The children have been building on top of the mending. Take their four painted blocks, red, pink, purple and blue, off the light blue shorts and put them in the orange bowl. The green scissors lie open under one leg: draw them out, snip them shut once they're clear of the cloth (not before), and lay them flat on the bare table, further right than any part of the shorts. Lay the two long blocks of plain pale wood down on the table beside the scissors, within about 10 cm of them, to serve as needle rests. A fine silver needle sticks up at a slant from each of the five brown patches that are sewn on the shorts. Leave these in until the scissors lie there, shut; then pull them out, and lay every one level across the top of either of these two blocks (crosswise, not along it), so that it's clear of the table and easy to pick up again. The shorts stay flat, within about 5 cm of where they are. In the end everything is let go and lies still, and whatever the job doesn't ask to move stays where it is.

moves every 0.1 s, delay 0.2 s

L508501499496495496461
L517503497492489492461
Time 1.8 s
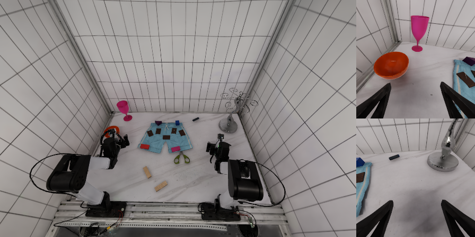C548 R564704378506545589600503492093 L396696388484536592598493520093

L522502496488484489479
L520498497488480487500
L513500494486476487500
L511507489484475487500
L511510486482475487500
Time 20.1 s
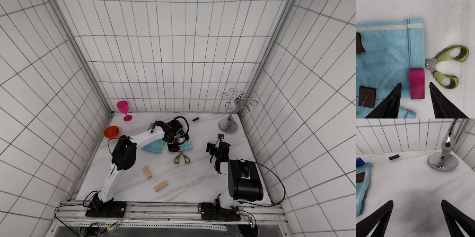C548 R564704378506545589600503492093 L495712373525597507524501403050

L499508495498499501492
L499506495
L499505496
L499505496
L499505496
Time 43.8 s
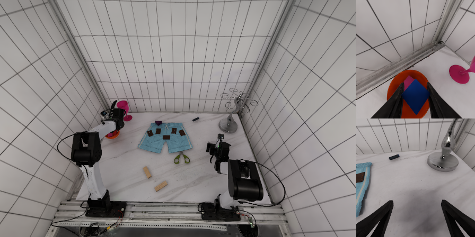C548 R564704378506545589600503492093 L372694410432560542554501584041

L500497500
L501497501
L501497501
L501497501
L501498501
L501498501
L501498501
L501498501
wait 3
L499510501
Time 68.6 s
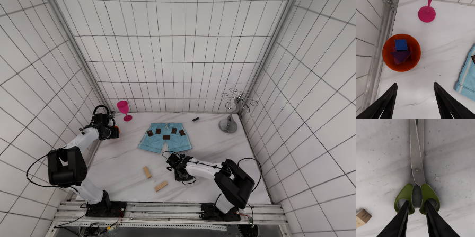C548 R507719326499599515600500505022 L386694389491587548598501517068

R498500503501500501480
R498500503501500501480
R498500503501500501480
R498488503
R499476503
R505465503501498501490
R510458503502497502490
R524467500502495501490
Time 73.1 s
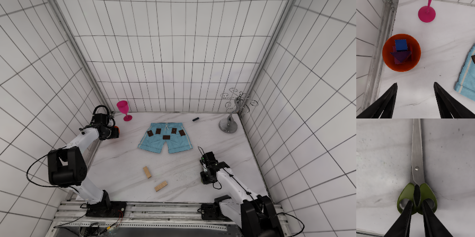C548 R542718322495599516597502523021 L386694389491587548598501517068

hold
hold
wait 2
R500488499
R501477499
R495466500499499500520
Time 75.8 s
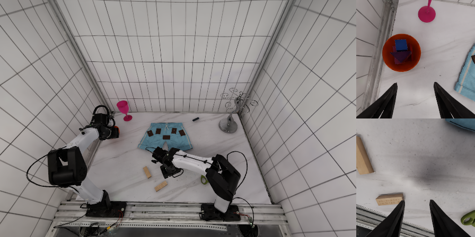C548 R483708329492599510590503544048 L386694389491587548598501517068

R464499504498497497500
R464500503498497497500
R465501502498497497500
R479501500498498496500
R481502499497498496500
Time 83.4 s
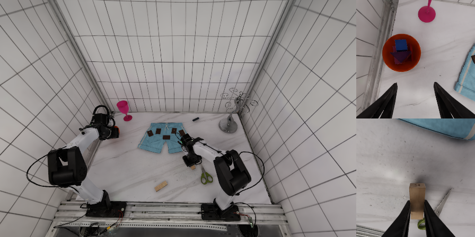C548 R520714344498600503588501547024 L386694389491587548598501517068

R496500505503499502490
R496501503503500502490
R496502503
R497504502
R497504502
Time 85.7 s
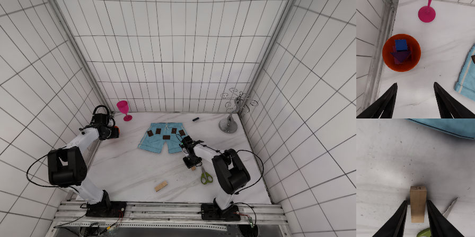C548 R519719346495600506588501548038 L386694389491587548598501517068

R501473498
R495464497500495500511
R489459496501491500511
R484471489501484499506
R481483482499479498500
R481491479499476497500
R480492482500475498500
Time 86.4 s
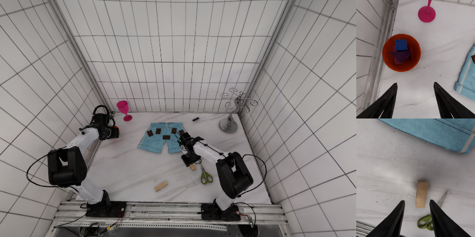C548 R516710345494600507583501555048 L386694389491587548598501517068

R478492485500474498500
R477492486501473499500
R477492487501473499500
R477495486500473498500
R477495485500473498500
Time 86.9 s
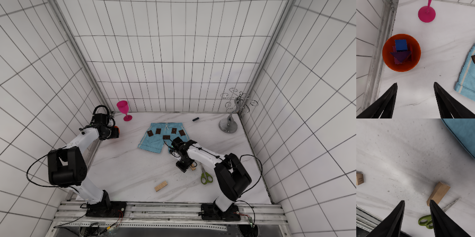C548 R507709337495600504562500578048 L386694389491587548598501517068

R477496485500473498500
R478497485500474498500
R478497485500474498500
R477497485500473498500
R477496485499473497500
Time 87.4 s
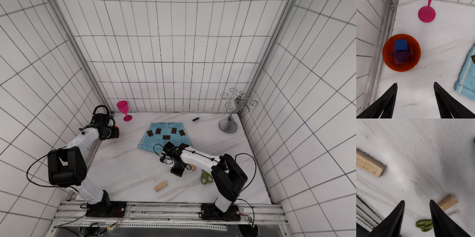C548 R498708331495600502534499594048 L386694389491587548598501517068

R477496485499473497500
R478496485499473497500
R479497484500473497500
R479497483499473497500
R479497483499473498500
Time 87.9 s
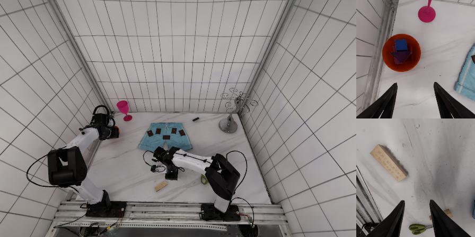C548 R488708325497600501502499600048 L386694389491587548598501517068

R479497484500473497500
R487498489499481498500
R487498489499482498500
R489498490499483497500
R487497490499483498500
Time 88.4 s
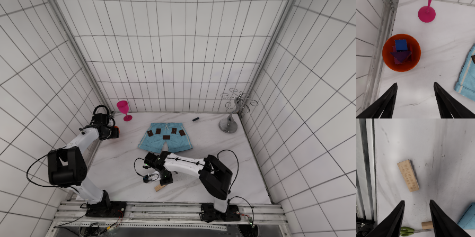C548 R480708319498600500472499596048 L386694389491587548598501517068

R491498491499487498500
R494498493499489498500
R495498493499490497500
R493498492499489498500
R492498492499489498500
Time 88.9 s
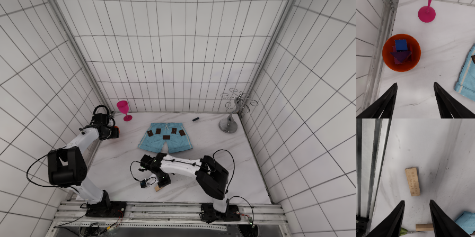C548 R476708317499600500458500591048 L386694389491587548598501517068

R493498492499489498500
R493498493499490498500
R496498494499492498500
R499498496499495498500
R500499497499497498500
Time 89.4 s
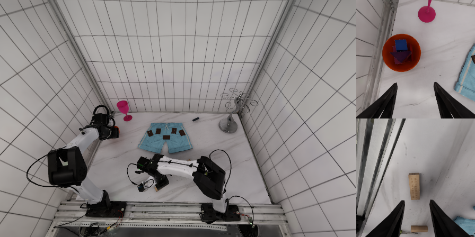C548 R473708314499600499449500586048 L386694389491587548598501517068

R500499497499497498500
R500498497499498498500
R500498498500498498500
R500499498
R501500498
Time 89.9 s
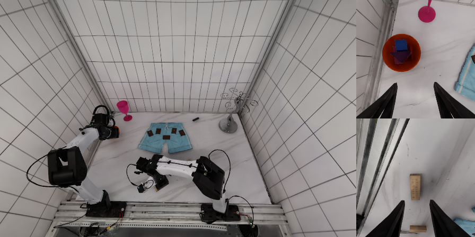C548 R472708314500600499447501585048 L386694389491587548598501517068

hold
hold
hold
hold
hold
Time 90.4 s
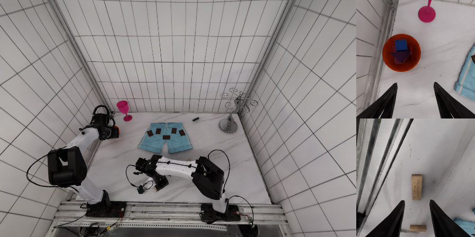C548 R473708313501600499446502584048 L386694389491587548598501517068

R499509501
R499518500
R499527499
R500532498
R498527500
R496519502
R496512502501501503490
R498510502501501502490
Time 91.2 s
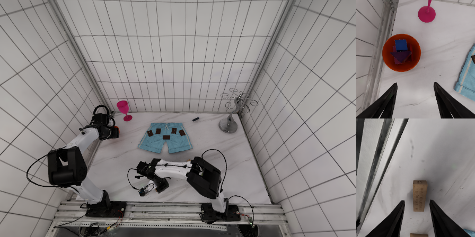C548 R473716312503600498445503583048 L386694389491587548598501517068

R500508501500501501486
R501507501500501501492
R502506500500501500495
R502505500
R503505500
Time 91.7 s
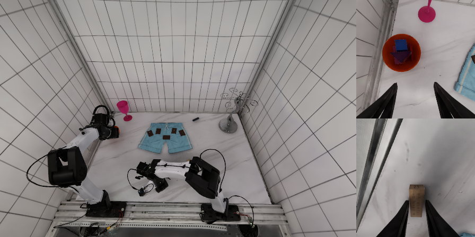C548 R472718313501600499445502583032 L386694389491587548598501517068

R503505500
R503504500500501500469
R501502500500501500469
R500501501500500501477
R500501501500500500477
R500501500500500500477
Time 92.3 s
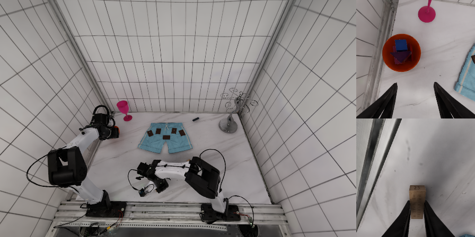C548 R472719313501600499445502584024 L386694389491587548598501517068

R501489500
R502476502500501500490
R511469507500507500490
R519462511500512501490
R529465518501517502490
R536472520501520502490
R542483519500521500490
R543490518499521499490
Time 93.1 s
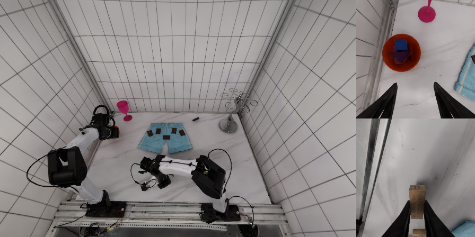C548 R479711318500600499457500590024 L386694389491587548598501517068

R540491519500521499490
R539490519500521500490
R538489520501521501490
R538489520501521501490
R538489520501521501490
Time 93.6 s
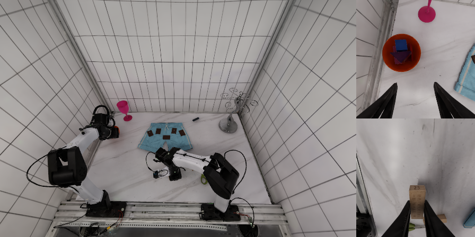C548 R494711325502600497482503598024 L386694389491587548598501517068

R537490520502520501490
R537490520502520501490
R537491520502520501490
R537490521502520501490
R538491521502520501490
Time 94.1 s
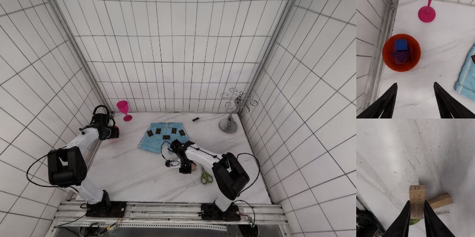C548 R511711334501600497511503599024 L386694389491587548598501517068

R537491521502519501490
R537491521502519501490
R537491521502519501490
R537491521502519501490
R536491523502519501490
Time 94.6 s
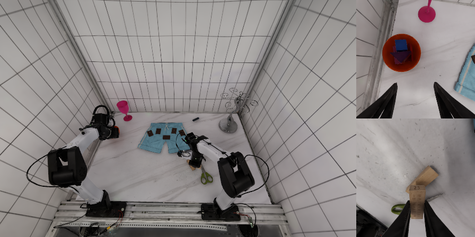C548 R527711342500600496538503592024 L386694389491587548598501517068

R535491524503519500490
R533493526503519500490
R531496524502518500490
R523496520502514500490
R516501517502510500490
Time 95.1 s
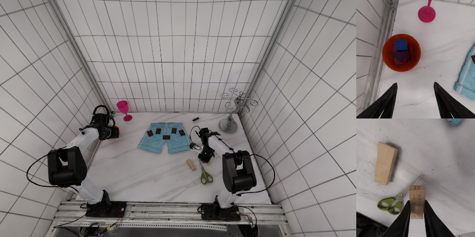C548 R542711349499600497561503579024 L386694389491587548598501517068

R510504514503507500490
R508506513503506500490
R507505511503505500490
R505505507502504500490
R503506504
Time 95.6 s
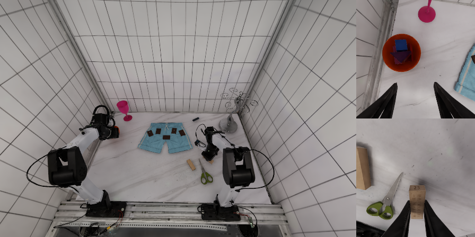C548 R548714354499600497570502571024 L386694389491587548598501517068

R502507503
R502507503
R502506503
R502505503
R501502503
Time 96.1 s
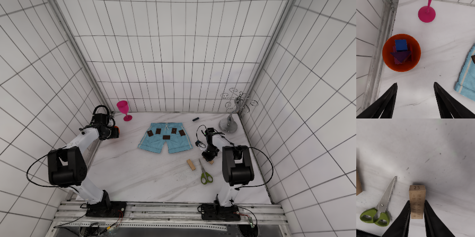C548 R549718354499600498572502570024 L386694389491587548598501517068

R501500503
R501500502
R501500502
R501500502
R501500502
R501500501
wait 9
R501500501500500500516 L513502503499501498460
R501500501500500500516 L526505506497501496460
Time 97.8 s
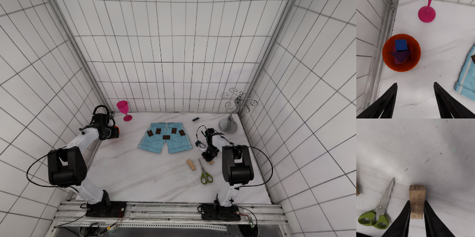C548 R549718354499600498572502569024 L386694389491587548598501517068

R501500501500500500514 L537507509496502495468
R499497500 L541509510494501494489
R498496500 L540510508493500493494
R498496500 L538509507493499493500
R498496500 L538509506493499493500
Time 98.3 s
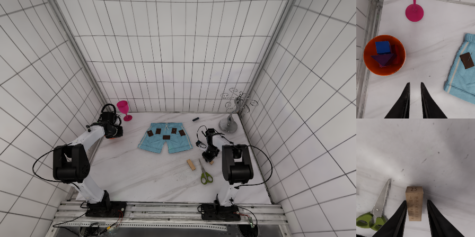C548 R550719355499600498573502568038 L397695393496589546599497513018

R499496500 L539510506492499493500
R499485500 L540511506492499493500
R499473500 L540511505492499493500
R505463499502503500500 L540512503491500493500
R510460496503506500500 L540511504491500493500
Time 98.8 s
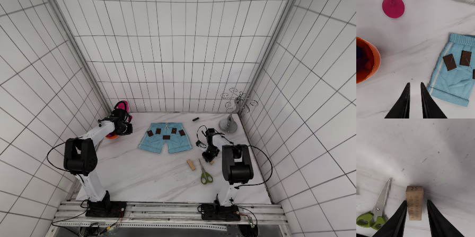C548 R550718355499600498573502568038 L413697398503591540599491512018

R521470490503512501500 L540511504491500493500
R530480486504518501500 L540511503491500493500
R535487485505521501500 L541512502491500493500
R534491484505522502500 L540512502491500493500
R533492487506522502500 L540512502490500493500
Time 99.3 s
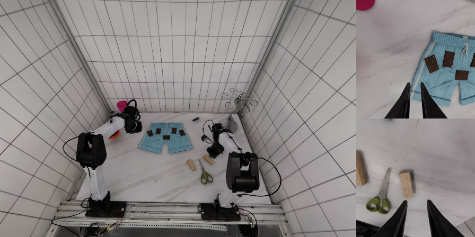C548 R557705355499600506581497559038 L429700403511593534598485510018

R532491490507522502500 L540512502490500493500
R531491491508522502500 L540513502490500493500
R531491492509522503500 L540514500490500494500
R531491493510522503500 L540514499489500494500
R531492494510521503500 L539514499489501494500
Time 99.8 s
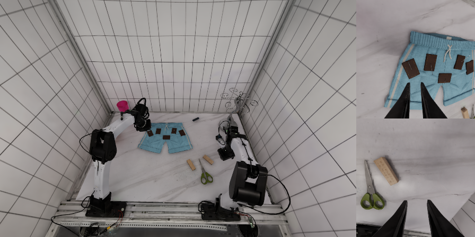C548 R573701349502599513595493532038 L445702408519594528597477510018

R519495498508514503500 L526512496490500496500
R517495500508513503500 L512511491492499498500
R515496500507512503500 L502509488493499500500
R517495499508513502500 L500508490494499500500
R512496500506510502500 L499507492495499500500
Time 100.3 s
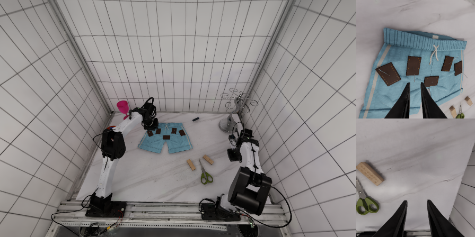C548 R584697346506598521599493508038 L457704410525594523596472510018

R509496502506508502500 L499507493495499500500
R508498502506507502500 L499506494496500500500
R509497502506507502500 L500506496
R509496502506506501500 L500505498
R507496503506505501500 L500504500
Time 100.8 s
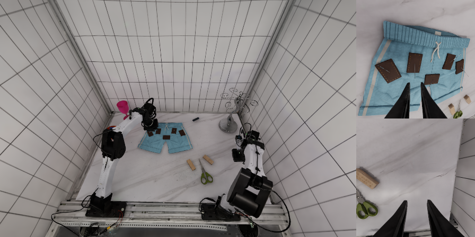C548 R590696344508597524600494494038 L457705408525595520595472511018

R507496503506505501500
R508496503506506501500
R506497504505505501500 L500498502
R504497505505503500500 L500497502
R501497506505501500500 L500498501
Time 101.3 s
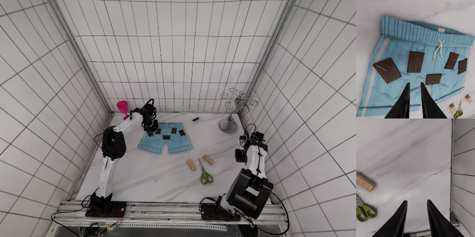C548 R593695343509596526599494487038 L457706407525595518595473512018

R501497506504501500500 L501498501
R501498505504501500500
R501498505504501501500
R500498504503500500500
R500499503
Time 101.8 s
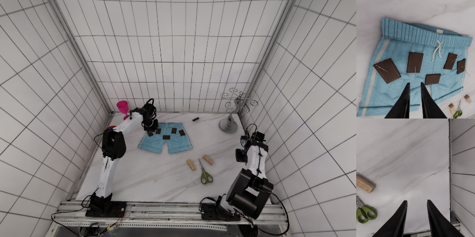C548 R594695344510596527599494485038 L457706408525595518595472512018

hold
R499502500
R499502499
R499502499
hold
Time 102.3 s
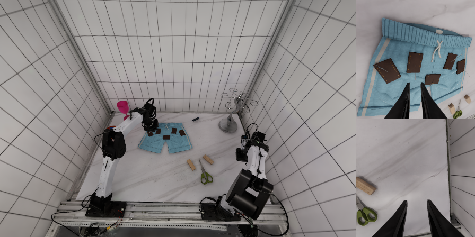C548 R594694345510595530599495485038 L457706408525595518595472512018

hold
L501506501
L503511503
L504516504501500500500
L505519505
L505517505
L505516504
